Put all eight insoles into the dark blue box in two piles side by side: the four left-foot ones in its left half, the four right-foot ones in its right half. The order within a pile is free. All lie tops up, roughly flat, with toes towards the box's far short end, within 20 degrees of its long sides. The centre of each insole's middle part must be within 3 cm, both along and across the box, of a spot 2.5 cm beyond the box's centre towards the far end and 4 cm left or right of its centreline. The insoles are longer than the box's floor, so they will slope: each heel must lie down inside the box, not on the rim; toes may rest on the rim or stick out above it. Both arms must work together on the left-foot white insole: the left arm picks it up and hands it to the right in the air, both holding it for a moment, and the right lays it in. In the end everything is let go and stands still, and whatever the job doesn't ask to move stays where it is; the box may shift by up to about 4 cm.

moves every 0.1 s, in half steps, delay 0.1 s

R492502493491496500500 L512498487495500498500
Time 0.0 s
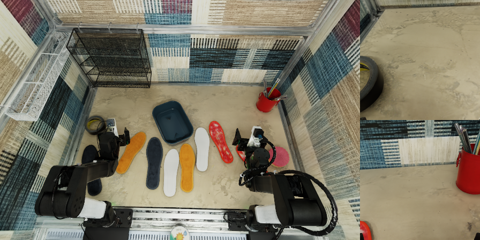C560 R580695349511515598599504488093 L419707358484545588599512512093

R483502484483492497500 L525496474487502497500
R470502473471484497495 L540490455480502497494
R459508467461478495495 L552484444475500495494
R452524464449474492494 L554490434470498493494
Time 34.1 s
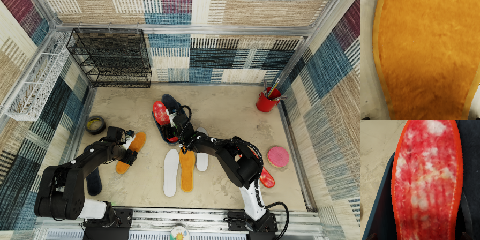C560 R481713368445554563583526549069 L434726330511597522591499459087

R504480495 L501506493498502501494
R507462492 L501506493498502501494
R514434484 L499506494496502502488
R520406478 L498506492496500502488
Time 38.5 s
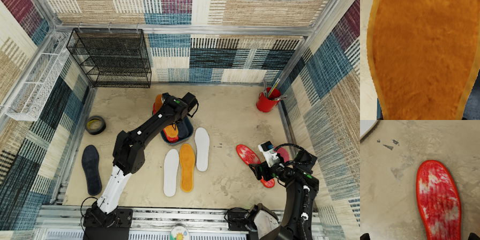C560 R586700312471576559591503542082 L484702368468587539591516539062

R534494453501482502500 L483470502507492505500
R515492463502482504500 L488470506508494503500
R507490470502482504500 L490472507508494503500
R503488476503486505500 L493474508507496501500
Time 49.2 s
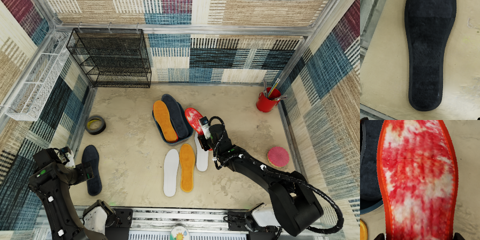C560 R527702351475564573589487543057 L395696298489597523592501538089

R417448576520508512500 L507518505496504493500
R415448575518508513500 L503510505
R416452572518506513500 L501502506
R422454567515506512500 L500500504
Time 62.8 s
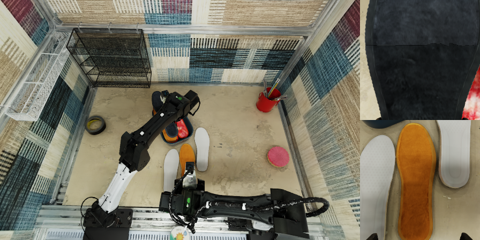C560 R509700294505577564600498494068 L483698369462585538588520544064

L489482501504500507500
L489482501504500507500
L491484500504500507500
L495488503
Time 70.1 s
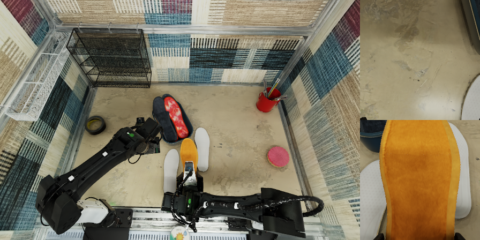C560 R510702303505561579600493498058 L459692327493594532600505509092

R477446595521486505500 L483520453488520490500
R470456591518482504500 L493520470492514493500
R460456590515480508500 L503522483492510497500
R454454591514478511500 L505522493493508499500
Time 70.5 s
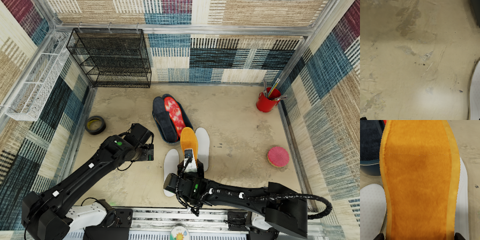C560 R511700316505558581599489502058 L456692320500595530600500502092

R454458591512478510500 L505522497494506501500
R454464591511478508500 L504522498494504501500
R453464589511478508500 L504522498494502501500
R449456593513478509500 L504520498
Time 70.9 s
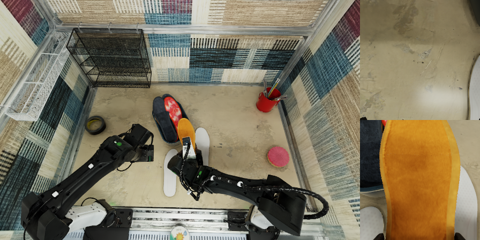C560 R510702329500559581599487510058 L456693320501596529600499500092

R444444598515478512500 L503514501
R442438602516478514500 L504508503
R444440601516480514500 L502502504
R448440601518480513500
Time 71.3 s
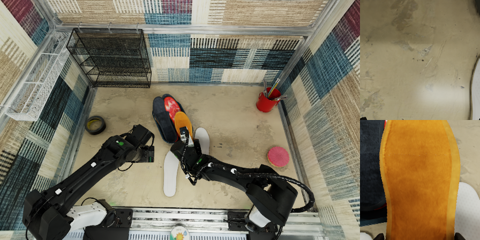C560 R508704342495561579597484518058 L456695319500596527600500499092

R450442600518480513500
R453440601517480511500
R453438596518482513500
R453434576518484513500
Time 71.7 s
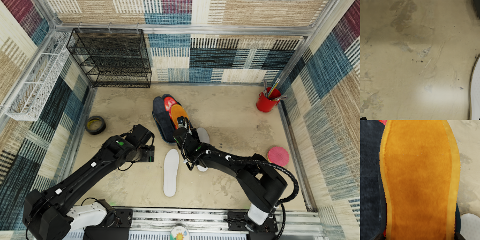C560 R506706355490562578595484525058 L457695320501596527600499499092

R457436565520486512500
R460436558519488511500
R463438559520490512500
R468438557518494513500
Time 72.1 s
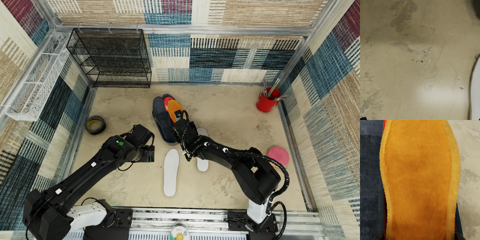C560 R503706362485562577593484532058 L457695320501596527600500499092

R471440544518496513500
R472438541518496513500
R473438539517496511500
R473438543517496511500
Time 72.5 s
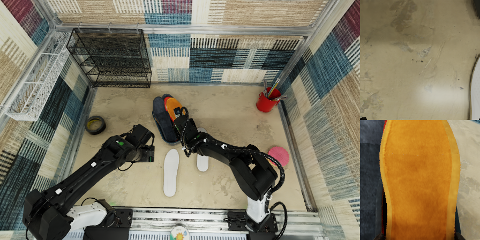C560 R502706366483563576593484534058 L457695320501596527600500499092

R475438544517498511500
R476440541517498511500
R478440536517498511500
R477442530517498511500
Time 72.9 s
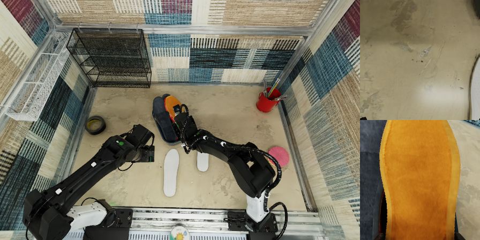C560 R501706369482562576592484536058 L457695320501596527600500499092

R478440527517500511500
R477438525517500511500
R477438525517500511500
R477438525517500511500
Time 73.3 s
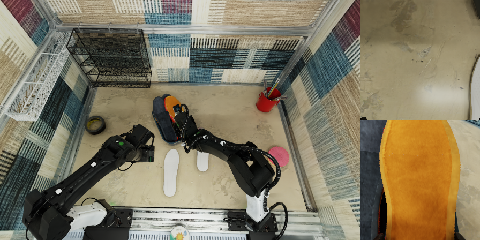C560 R501706369481562576592484536058 L457695320501596527600500499092

R481444521514502511500
R487460514511502508500
R492474506507502505500
R497484504506502504500
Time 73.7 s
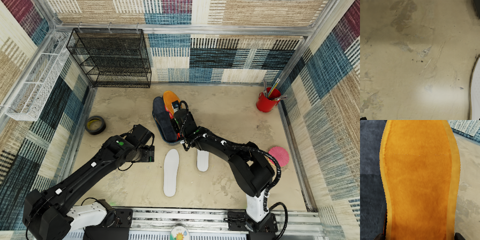C560 R499700372479558579592485536058 L457695320501596527600500499092

R501488502
R503490501
R504494498
R504496498
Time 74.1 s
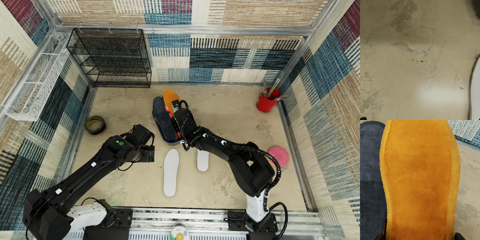C560 R499699373479555580593485534058 L457695320501596527600500499092

R503498496
R503498496
R503498496
R503498496
R503500496
R503502496
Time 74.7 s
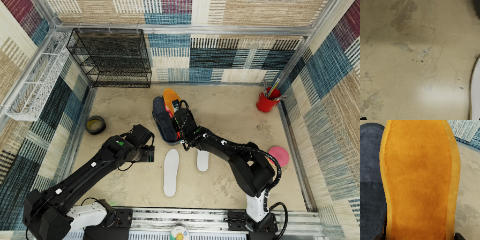C560 R499698373479555581593485534058 L457695319501596527600500499092

R501504497
hold
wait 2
R500514500
R498528501
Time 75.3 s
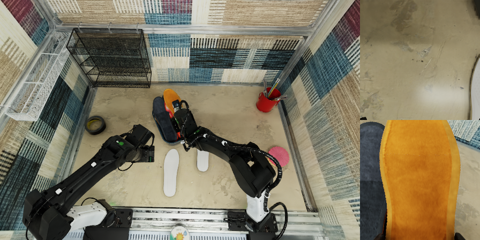C560 R499698373479555581593485534058 L457695319501596527600500499092

R498540501
R496548502
R496552502
R496550502
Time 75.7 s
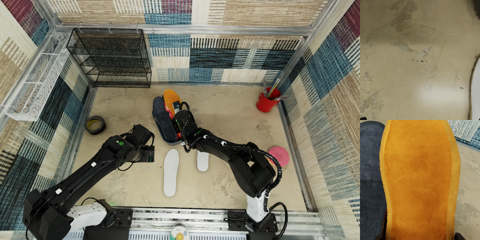C560 R499699373478553582593486534058 L457695319501596527600500499092

R496554502494500496500
R496554502494500496500
R496556502494500496500
R497554499494500496500
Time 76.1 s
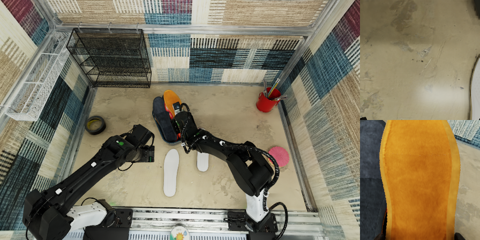C560 R499702373478553582593486534058 L457695319501596527600500499092

R499554498494500496500
R499554498494500496500
R497550499494500496500
R497546499494500496500
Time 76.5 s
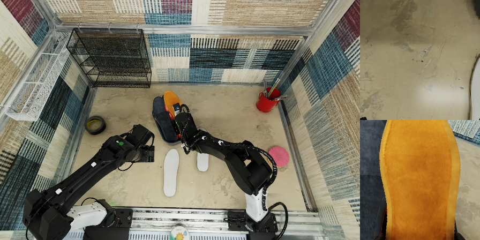C560 R499704373478553582593486534058 L457695319501596527600500499092

R499542498494500496514
R499538498494500496512
R499540498494500496508
R501540497493500495500
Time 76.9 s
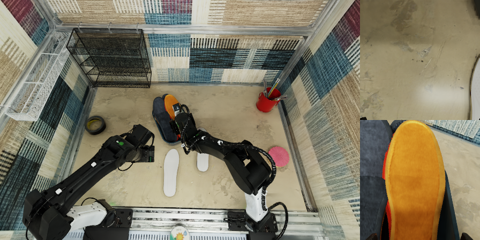C560 R499704373478553582593486534069 L457695319501596527600500499092

R501540497493500495500
R501540497493500495500
R501536497494500496500
R501526497495500498500
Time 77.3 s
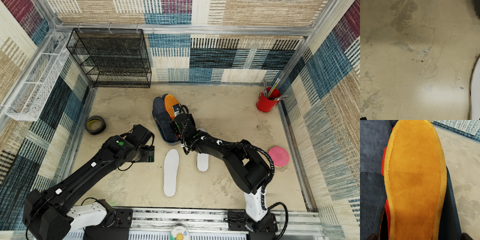C560 R499707373479554581593486534069 L457695319501596527600500499092

R499510498
hold
hold
hold
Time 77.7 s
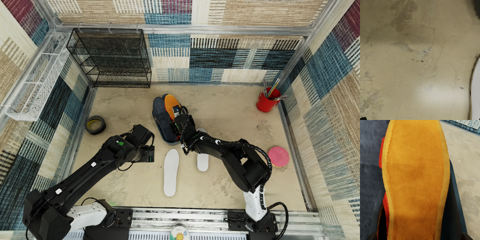C560 R499709373479555581593486534069 L457695319501596527600500499092

R501484493
R503466489
R511440477
R518412464
R517408467
R526414460505500504500
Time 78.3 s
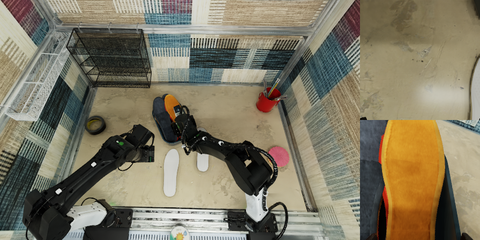C560 R501704370480557580593486534069 L457695319500596527600500499092

R537438450502502504500
R555462436499504503500
R559464436502504504500
R560464438505504506500
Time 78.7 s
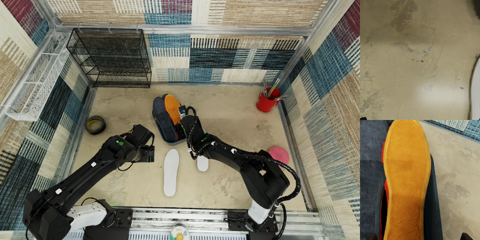C560 R507697363479556580593487533069 L457695319500596527600500499092

R560464442507506510500
R556462442510506511508
R550460443511506512508
R543458440513508512509
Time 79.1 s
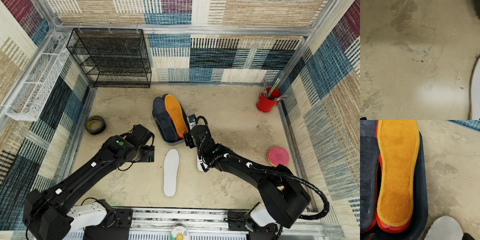C560 R516697351479557580594489532074 L457695319500596527600500499092

R540458437513508512505
R535462433511508512507 L517502498502502499500
R531466428511508512505 L531504495
R527470426508510512500 L553506493502504499500
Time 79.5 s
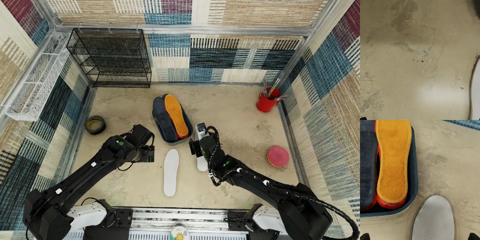C560 R523693340479553582595492529083 L457695319500596527600500499092

R528478423506510508500 L572506492504506498500
R529484420505510506500 L583502496506504495500
R531490419503512505500 L589494504510502493500
R530492422502512504500 L589490506511500490500
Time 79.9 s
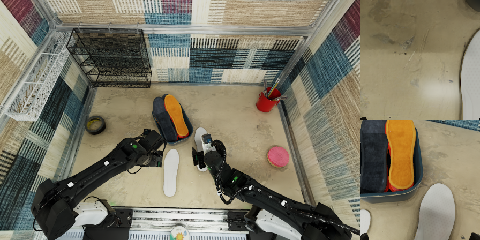C560 R524690327477548585596497528084 L466699316498597524600503493092

R529494434501514502500 L584490506509500491500
R530498453500514500500 L564490506507498492500
R532502466501514497500 L555488506507498492500
R528504472501512497500 L549488504508498494500
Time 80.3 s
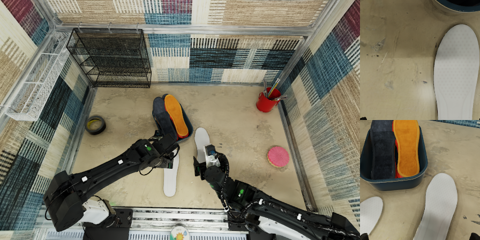C560 R525688317477546585596500527084 L476700315500597526600503491092

R525502474501510497500 L549488504508500494500
R523498479501508497500 L547490503506500495500
R520498487501508497500 L535488507505498493500
R519498493501506497500 L532488506505498493500
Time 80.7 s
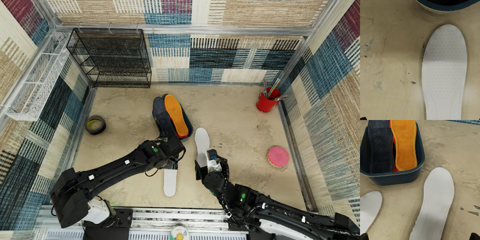C560 R526689313479547586597500524084 L481700315500596527600503491092

R516498496503506496500 L532488506505500493500
R514496497 L536488504505500493500
R513496498 L538488503505500493500
R512496496 L536488504506500495500
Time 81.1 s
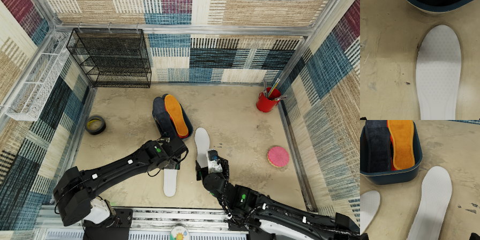C560 R527689313480547586597499523084 L483701315500596527600502491092

R510496497 L530488505506500495500
R508498498 L523488506504500495500
R504500500 L516488505504500494500
L516486505504500494500
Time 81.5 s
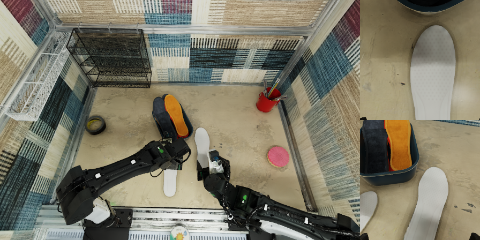C560 R529688313482546587598498522084 L485701314500596528600502491092

L516488505504500494500
L516486505504500494500
L516488505504500494500
L513492503
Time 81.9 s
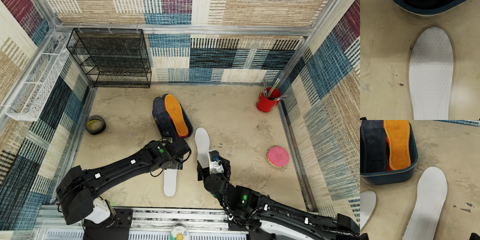C560 R529688313482546587598498521084 L486700315501596528600501491092

L507496501
hold
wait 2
L504518507
L505536515
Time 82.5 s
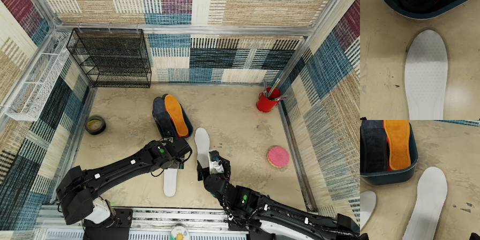C560 R529688313482546587598498521084 L487699315503596529600500491092

L507560523
L502582526497498504500
L498592528
L498588528
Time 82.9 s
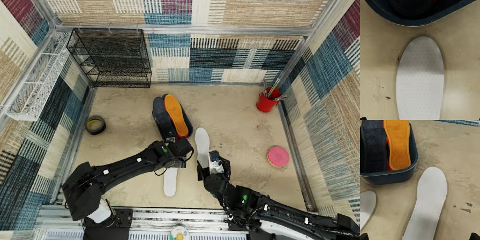C560 R529688313482546587598498521084 L490706318503595530600499492092

L499562521
L499552516
L499548512
L496550509499502503500
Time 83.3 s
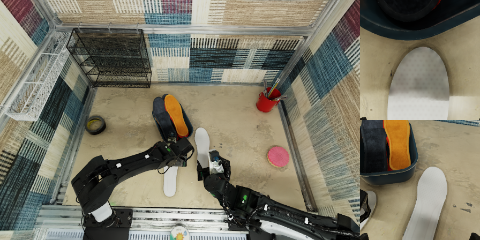C560 R529688313482546587598498521084 L491715322503595531600499493092

L491552505
L488544504
L486538503
L485532501
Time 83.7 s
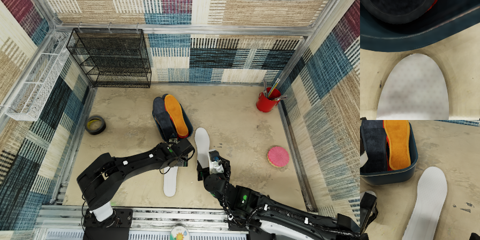C560 R529688313482546587598498521084 L492720323504595531600498493092

L485532501
L484536499496502505500
L481534498496502506500
L480532497496502506500
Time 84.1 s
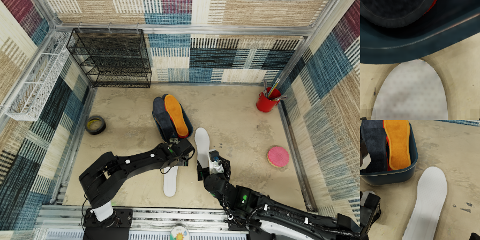C560 R529688313482546587598498521084 L493722324504595532600498494092

L482530496496502506500
L482526496496502506500
L479524495495502507500
L478522493495502507500
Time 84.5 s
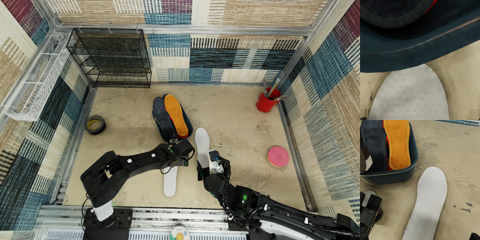C560 R529688313482546587598498521084 L493724325504595532600497494092

L478520493495502507500
L478520493495502507500
L478520493495502507500
L481518494496502506500
L488512495
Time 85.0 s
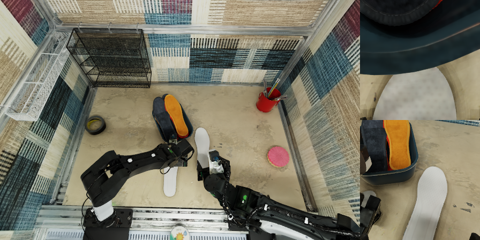C560 R529688313482546587598498521084 L491725324503595531600499494092

L496506497
L496504497
L496504497
L496504497498502501494
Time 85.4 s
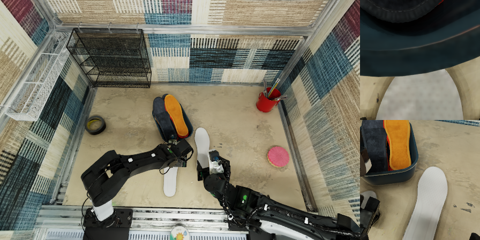C560 R529688313482546587598498521084 L491726324502595530600500493092

L496506497498500501494
L495504496498500501488
L493504495496500502488
L493504495497500504488
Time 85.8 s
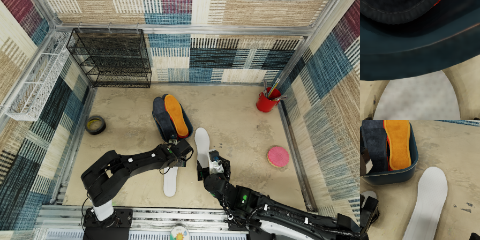C560 R529688313482546587598498521084 L491726324503595531600499492080

L493502495497500504488
L493502495497500504488
L494502496496500502488
L496502497498500501488
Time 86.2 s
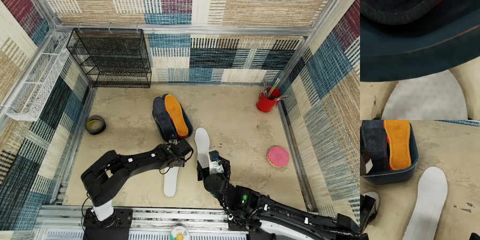C560 R529688313482546587598498521084 L491726324503595531600499492071

L496500497498500501494
L496488493498500501494
L495474489498500501494
L495446482498498501504
